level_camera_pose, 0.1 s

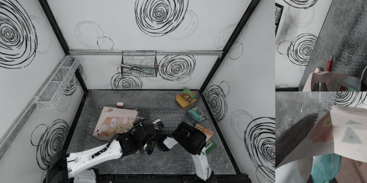R -18 835 353, -94 24 24, -28 -95 -16, 17. L 44 639 349, 21 43 88, 39 79 -47, 4. Camera 892, 0 74 67, 100 -1 0
R495709338406524524472405484017 L511660337521543588539579453004

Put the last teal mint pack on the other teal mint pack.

R495708338406524524472406483012 L511660337523543587539578451000
